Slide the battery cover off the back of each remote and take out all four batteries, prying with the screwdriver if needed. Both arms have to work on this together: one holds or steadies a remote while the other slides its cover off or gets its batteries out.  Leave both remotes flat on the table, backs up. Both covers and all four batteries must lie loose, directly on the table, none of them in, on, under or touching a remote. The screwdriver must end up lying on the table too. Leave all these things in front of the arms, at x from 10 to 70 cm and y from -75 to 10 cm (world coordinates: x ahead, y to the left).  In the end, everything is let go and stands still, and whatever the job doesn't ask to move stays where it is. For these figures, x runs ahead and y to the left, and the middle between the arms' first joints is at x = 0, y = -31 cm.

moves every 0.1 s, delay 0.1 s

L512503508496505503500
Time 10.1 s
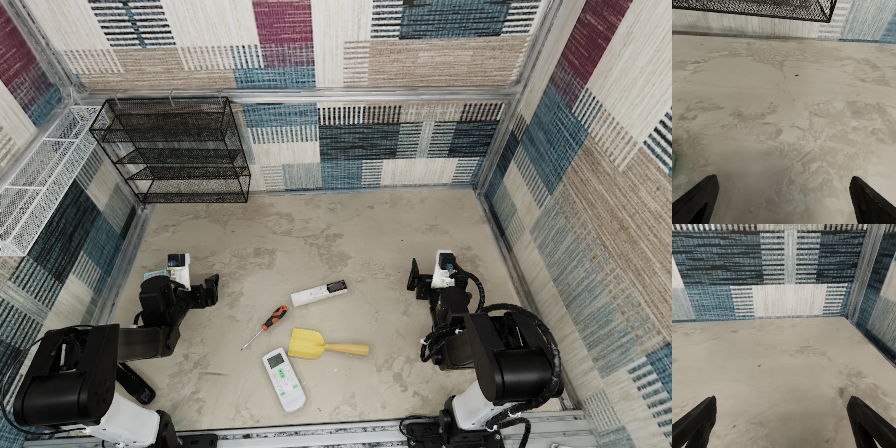C550 R560691378504511599600501496093 L405705375508544589600493494093

L524505516492510505500
L534506523489515508500
L540505525488518510500
L529506515490514509500
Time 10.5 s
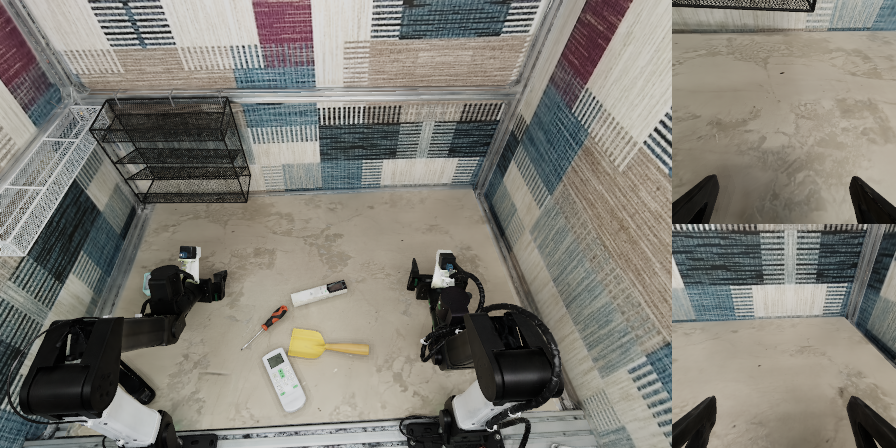C550 R560691378504511599600501496093 L412705381514550586599496486093

L531510508488514509500
L535511506486516510500
L530508506489513508500
L532505505490515509500
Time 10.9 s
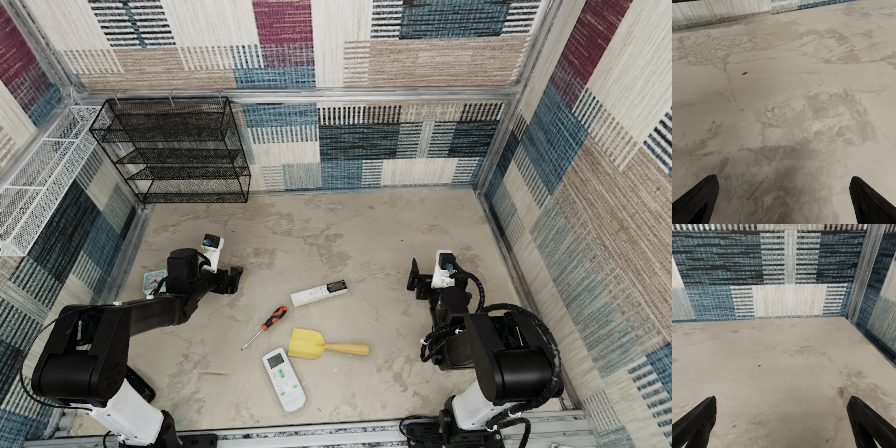C550 R560691378504511599600501496093 L422707386522559578596501472093

L534507501488516510500
L528506501490514508500
L533503499490516508500
L534504495488517509500
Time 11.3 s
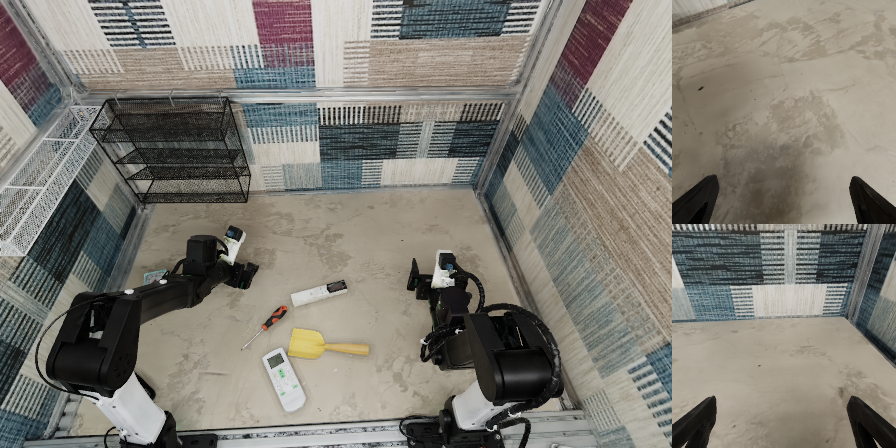C550 R560691378504511599600501496093 L432707389528567569591505458093

L543503494487520511500
L549501490487523511500
L546502483486523512500
L542503479485523512500
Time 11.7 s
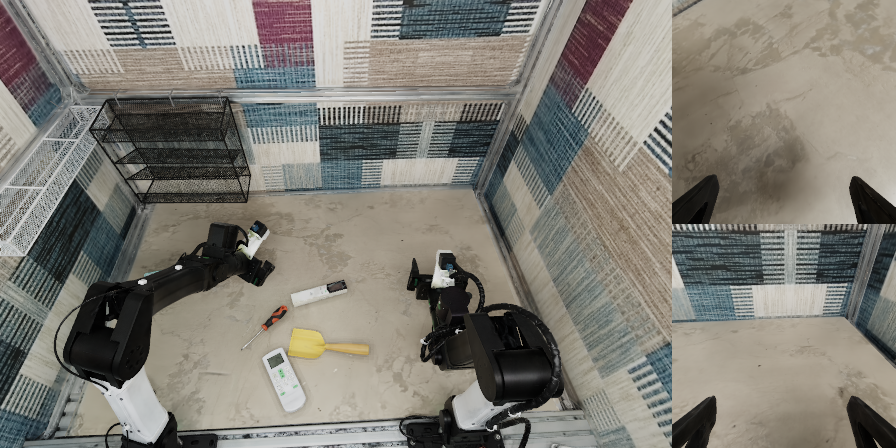C550 R560691378504511599600501496093 L446706390533575557581509442093

L539502474484523512500
L539501471484523512500
L537499466485524512500
L536498463485524512500
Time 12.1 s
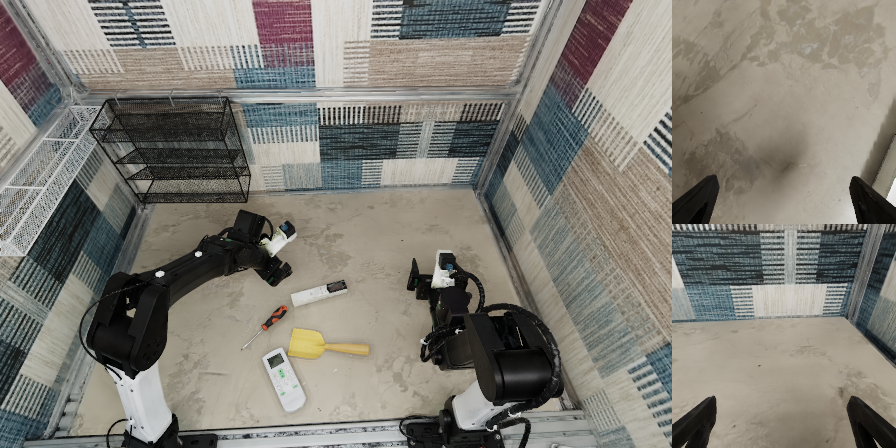C550 R560691378504512599600501496093 L461705387535584541565509425093

L522501469487517509500
L518500469488516508500
L514501470488514508500
L516498471489515507500
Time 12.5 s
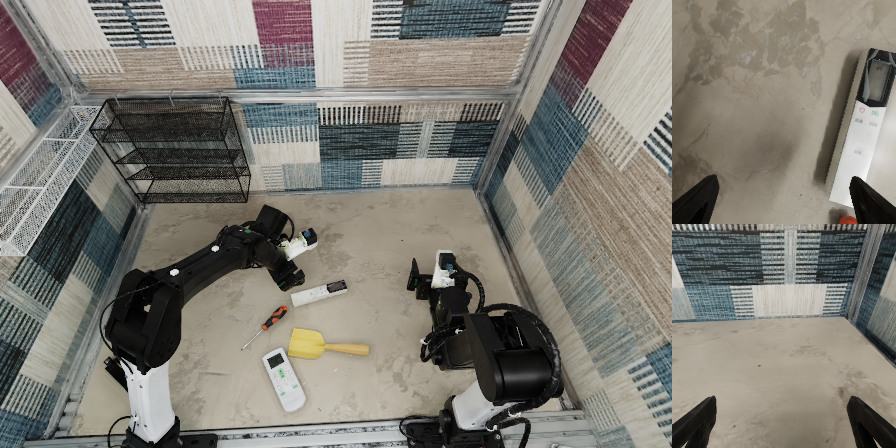C550 R560691378504511599600501496093 L470704380534590527550507414093

L514498476491512505500
L511498476491511505500
L508499478492509504500
L508498480492509504500
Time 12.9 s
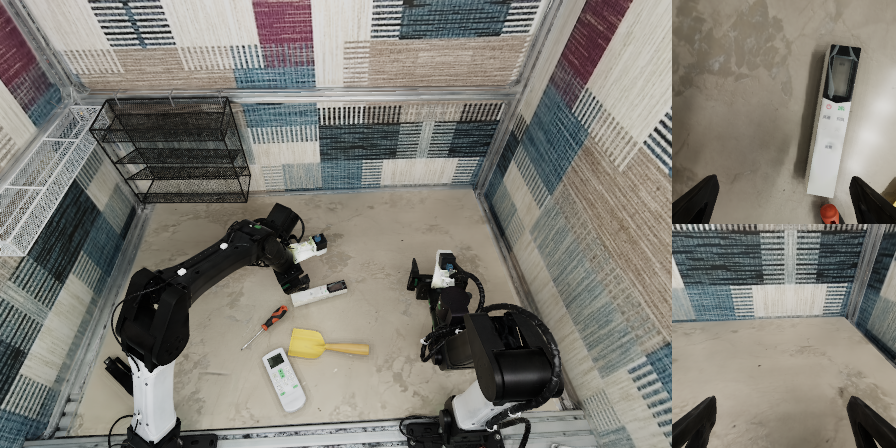C550 R560691378504512599600501496093 L475703376532593519540505409093

L508498480493508503500
L508498482493508503500
L507499482493507503500
L507499483493507503500
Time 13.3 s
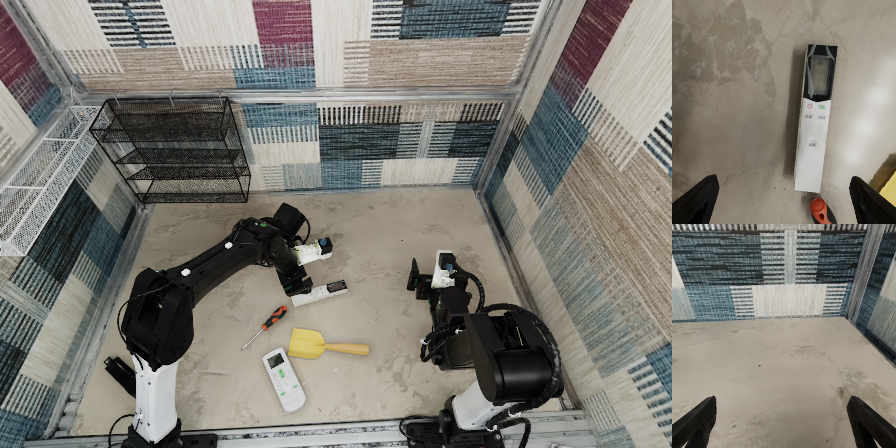C550 R560691378504512599600501496093 L477702373530594515535503406093

L506498484494506502500
L504499486494505502500
L502499488495504501500
L502499490495503501500
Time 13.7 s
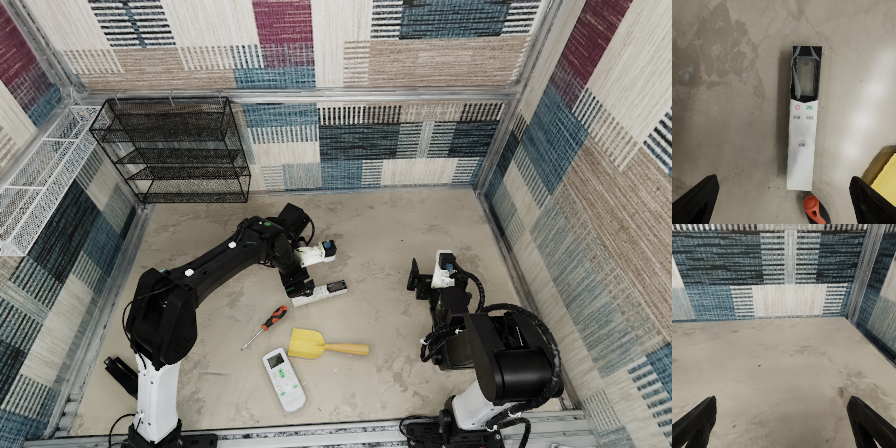C550 R560691378504512599600501496093 L478702371529595512531502405093

L502500490495503501500
L502500491495502501500
L502500491496502500500
L502500492496502500500
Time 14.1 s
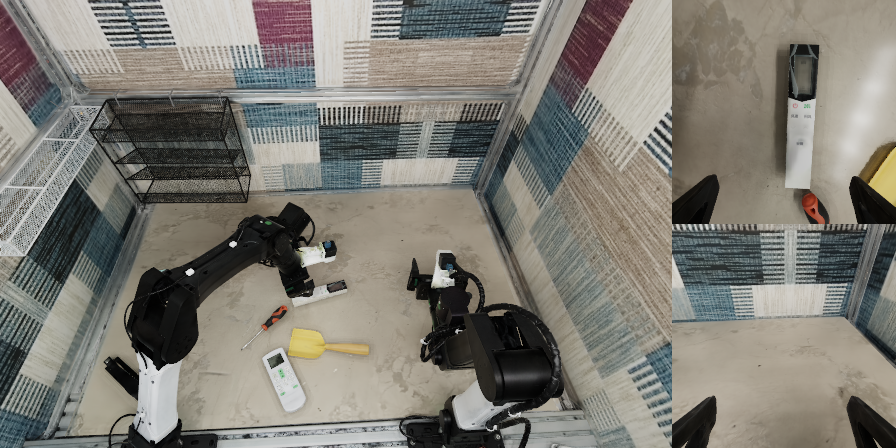C550 R560691378504512599600501496093 L479702371529595510530501405093

L501500493497502500500
L501500496
hold
hold
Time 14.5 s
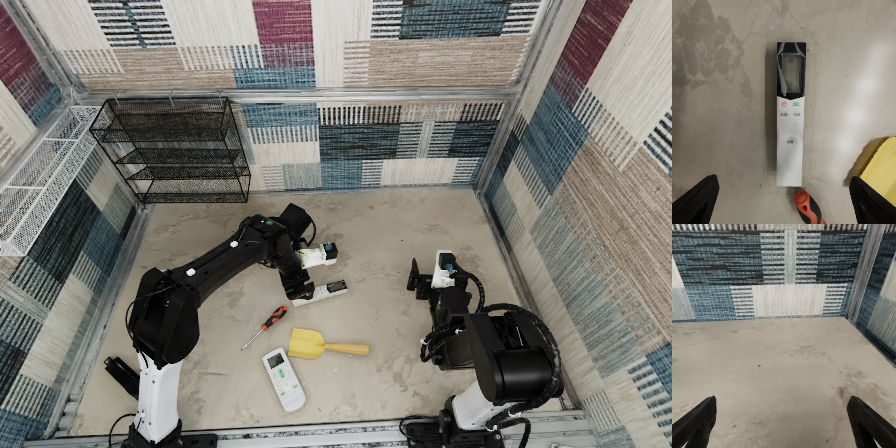C550 R560691378504512599600501496093 L479702369529596507529498404093

hold
hold
hold
L503507501501500500470
L507516501501500500470
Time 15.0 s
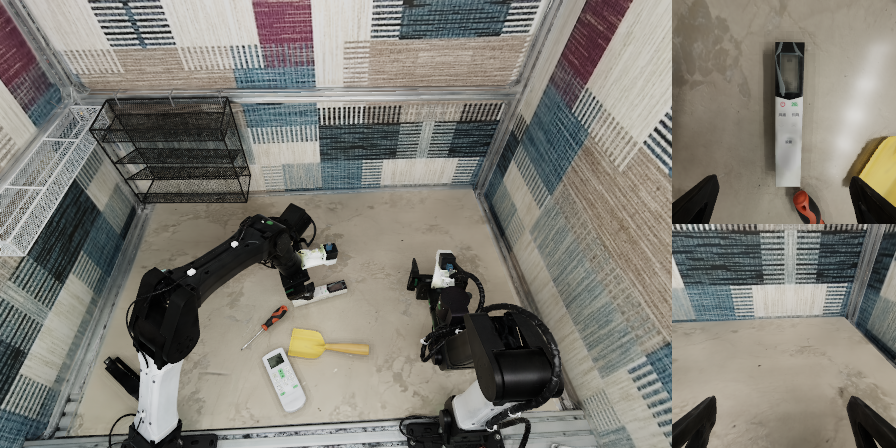C550 R560691378504512599600501496093 L479702369529596506528498404086

L510525500501500500484
L510532500
L505528499
L503524502
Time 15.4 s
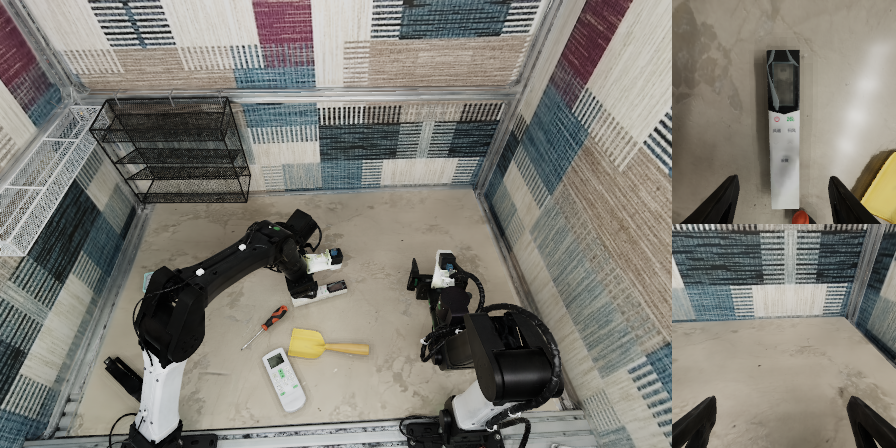C550 R560691378504512599600501496093 L482707368529595506526498403063

L502520503501497501500
L502518502501497501500
L501520501
L499519500
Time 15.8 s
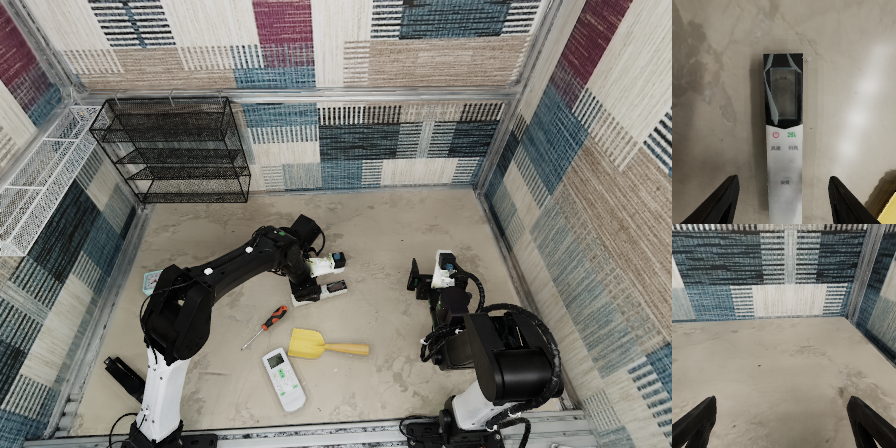C550 R560691378504512599600501496093 L484712369530595506526498404063

L498518501
L498517501
L498517501
L498517500
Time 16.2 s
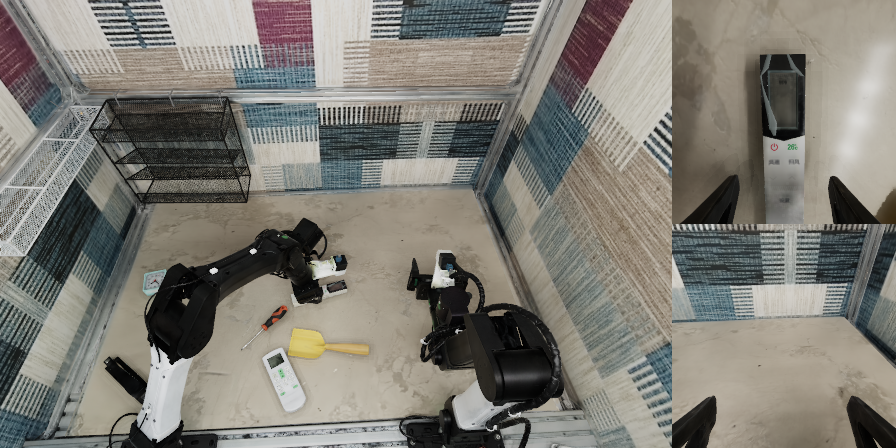C550 R560691378504512599600501496093 L485715369530595506526498404063

L497515500
L496512499
L496510499
L495508499
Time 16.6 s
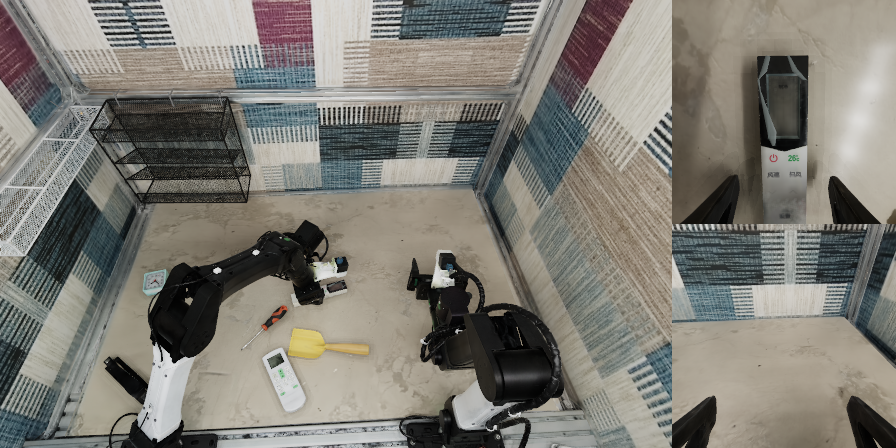C550 R560691378504512599600501496093 L486717369530595507526498404063

L495508499
L495508499
L495507499
L497504500
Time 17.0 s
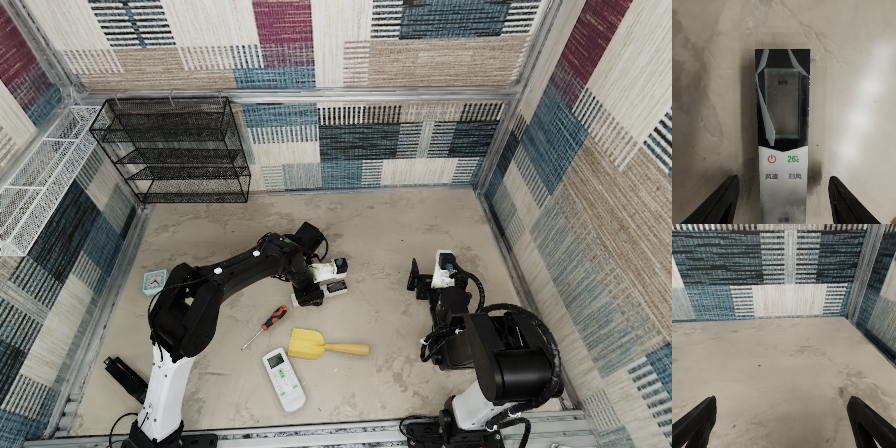C550 R560691378504512599600501496093 L485718369529595507527498404063

L499502501
hold
hold
hold
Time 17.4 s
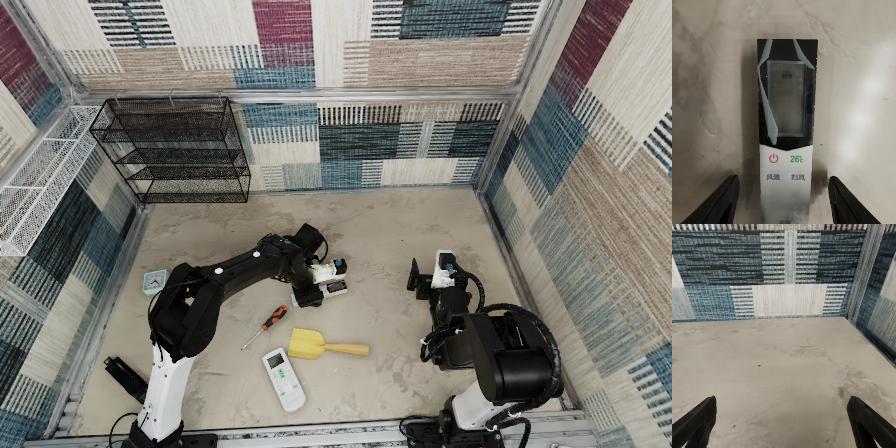C550 R560691378504512599600501496093 L484719369528596507529499404063

hold
L500499500500501500460
L500499500500501500460
L500499500500501500460
L500499500500501500472
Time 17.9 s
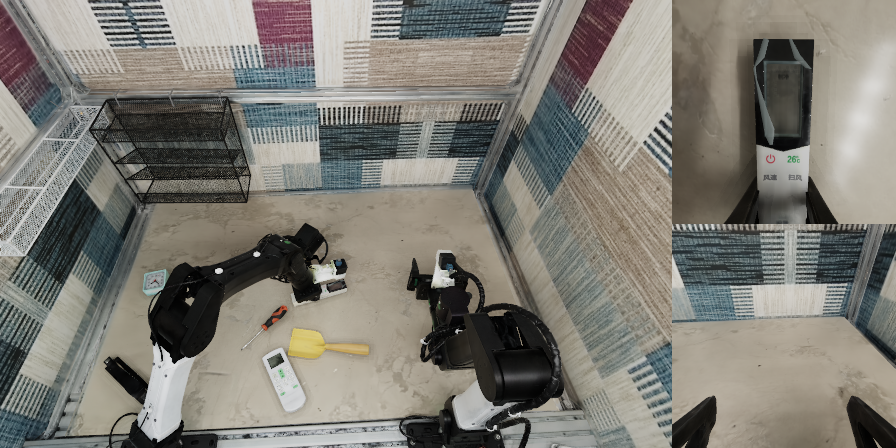C550 R560691378504512599600501496093 L484719369528596507529499404028

L500499500500500499473
L500499500500500499473
R490499503498497503480 L500488500
R479499506495494507480 L500477500
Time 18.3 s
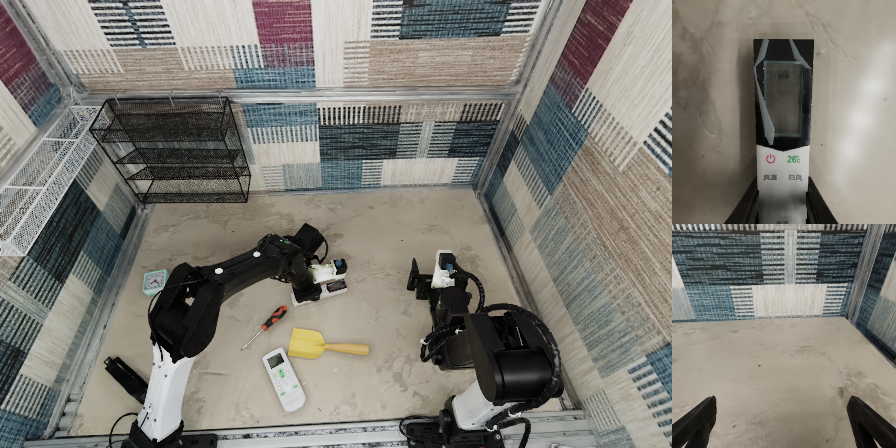C550 R560691378504512599600501496089 L484719369528596507529499404028

R467495508492490510489 L498462501503500496490
R458488509492488514500 L497449503506499493490
R464491506492490512500 L496447504507499491490
R463497502488490513500 L492449504511498485490
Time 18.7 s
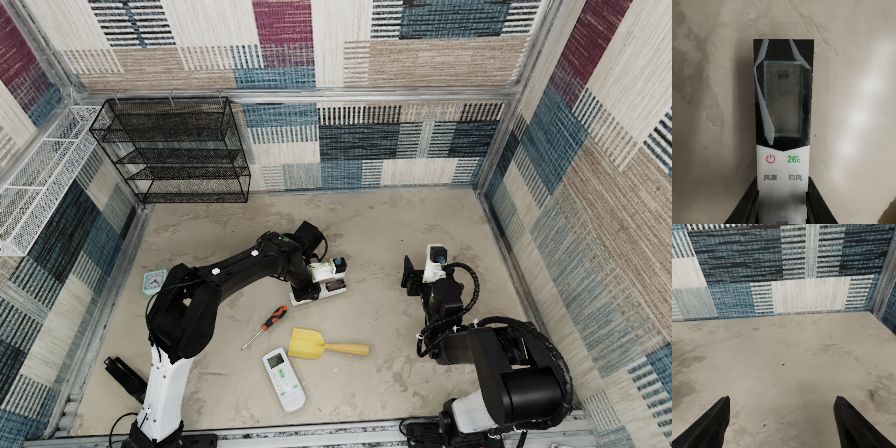C550 R550689380494517598599509505074 L484715369528596508529499404028

R460500500484489514500 L486459503513497481490
R468498500487492512500 L487473503511498484490
R466493497487491513500 L489470511516498481490
R464495494484490513500 L490465515521499477490
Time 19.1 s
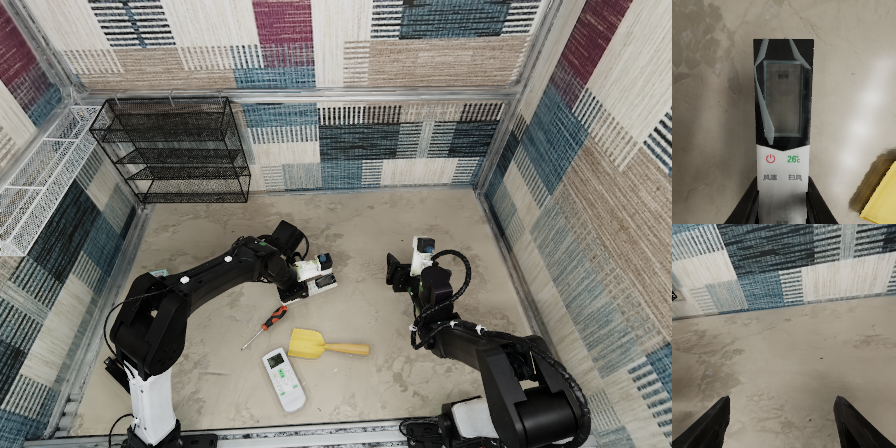C550 R539688380481527595597521514074 L478708367537592515533502405028

R458491492481489515500 L481460512524499474490
R456486490480488516500 L478453517527499473490
R459488487478489516500 L478448520531500473490
R461492484476489515500 L478447518533502474490
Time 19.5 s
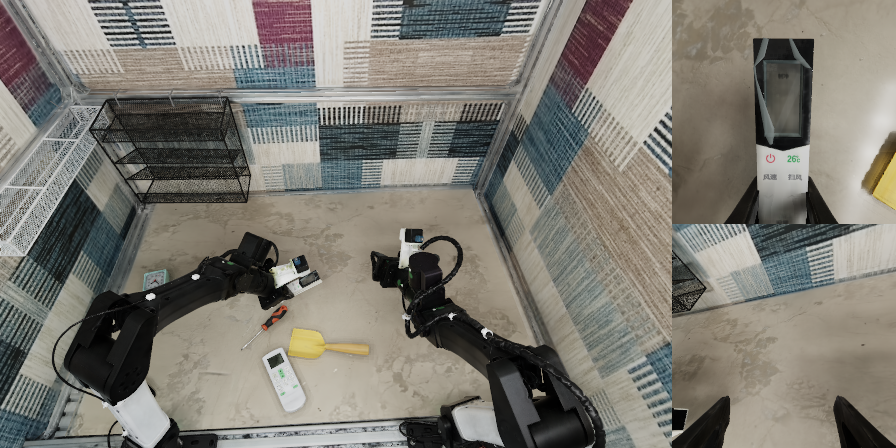C550 R527684379467538587591535520074 L467706365550582529538509408028

R464494483475489514500 L478448514535504476490
R465493483475490514500 L479448513536504478490
R467493485474491514500 L483449511538505481490
R467496486473491514500 L486450510539505483490
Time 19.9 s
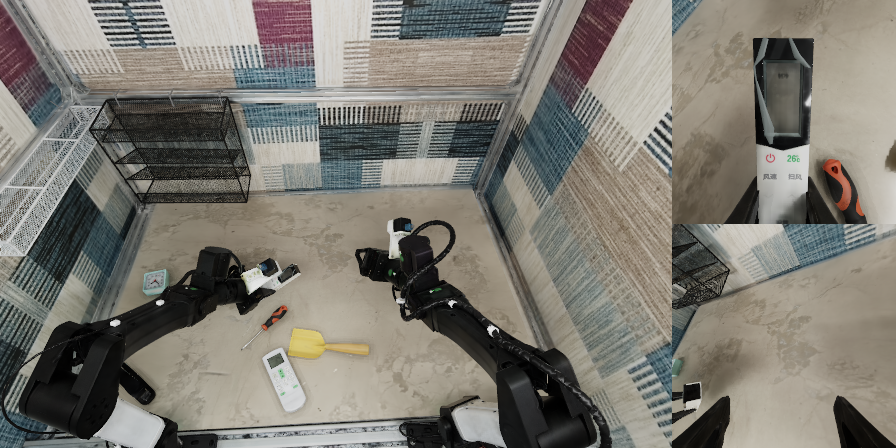C550 R517680376453549574584551520074 L456700366561564547544522413028

R470500488472491514500 L491451510541506484490
R471500489472491513500 L494451510542506486490
R472498490472492513500 L497450508540506488490
R473495491472492514500 L498450507538505489490
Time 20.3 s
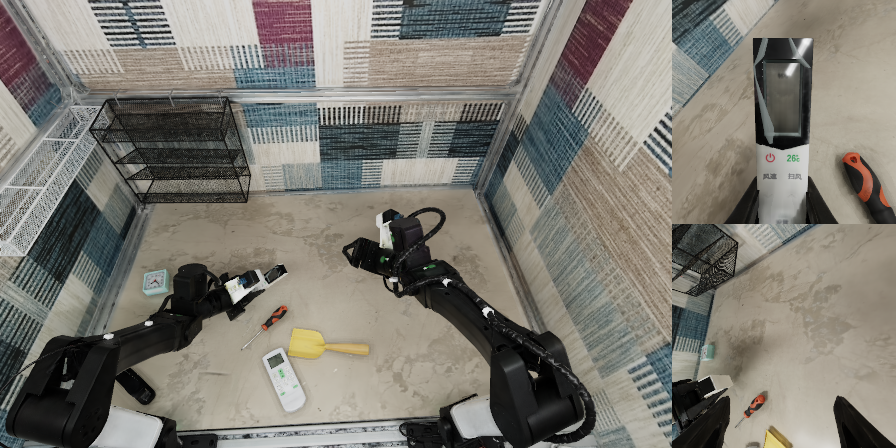C550 R508679375441558557575565511074 L450697365567543560546539420028

R475493490472493514500 L500456506530504492490
R476493489472494513500 L502463505523503494490
R477493489472494513500 L503467504517503496490
R477492489471494512500 L502473503514503497490
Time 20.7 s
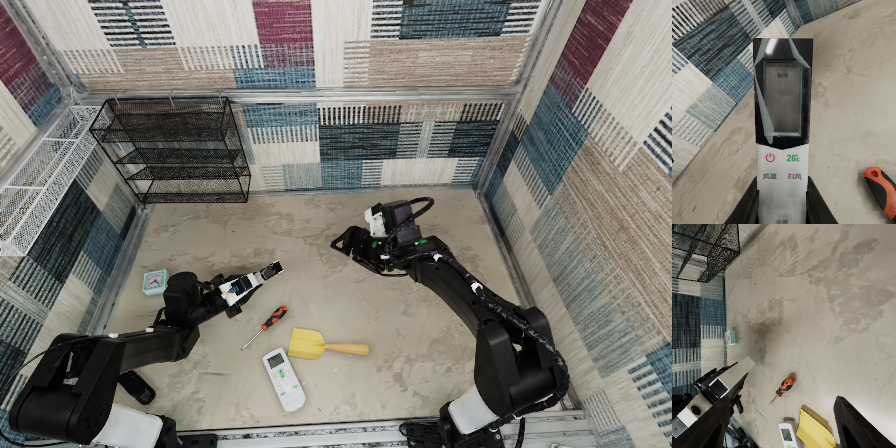C550 R501676374431562539566575499074 L450690366571527566547551428028

R478491488470495512500 L501479502511502498490
R478491487470495512500 L501481502510502498490
R479491486469496511500 L500484502508501498490
R479490486469496511500 L499487501506501499490
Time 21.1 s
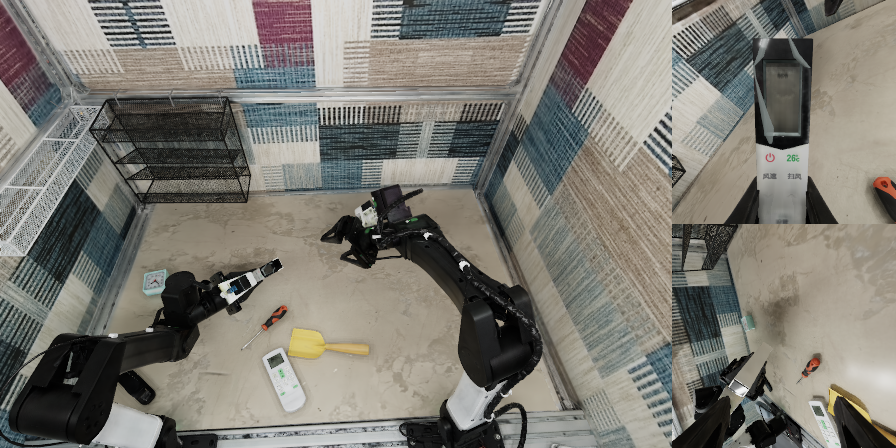C550 R494674375424561521558579482074 L450687366572522566547555431028

R477491485468496510500 L499492500504500499490
R476491483468495509500 L500495500
R474491482467495508500 L500497500
R475492481468495508500 L500497500
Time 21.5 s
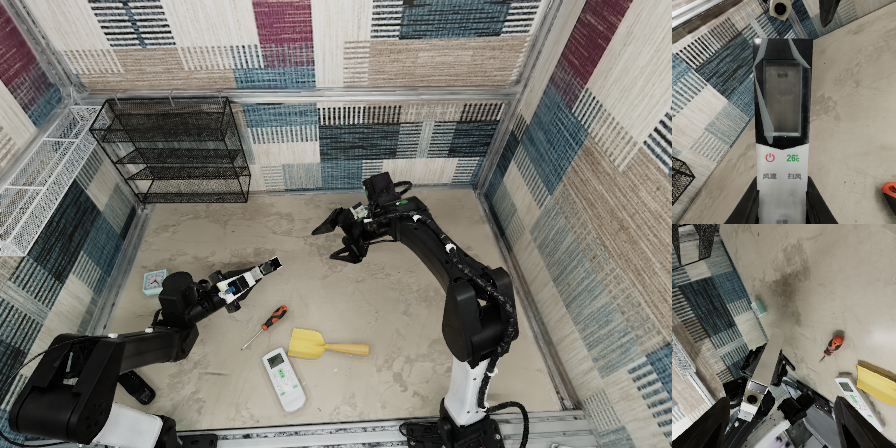C550 R488671375418558504552577463074 L450685366573519566547558433028

R482494481474496506500
R485495481476497505500
R486494483478497504500
R485492485479497504500
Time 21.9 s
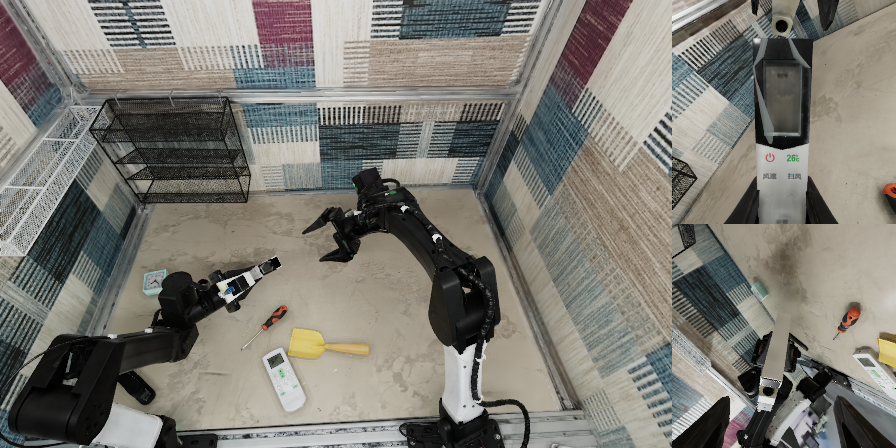C550 R482670373416554491550570449074 L450684366573518566547558433028

R486494486481497504500
R488495485481497503500
R489495486481497503500 L500502501
R488494487482497503500 L500502501
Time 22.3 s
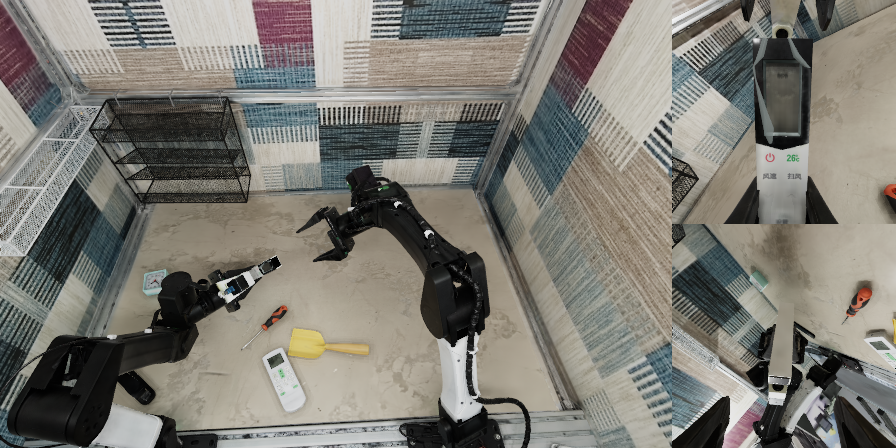C550 R479669372415550485549565441074 L450684366573518567547558434028

R490496486484497503500 L499502501
R493497486487497502500 L499502501
R495497487489497502500 L499502501
R496496489492498502500
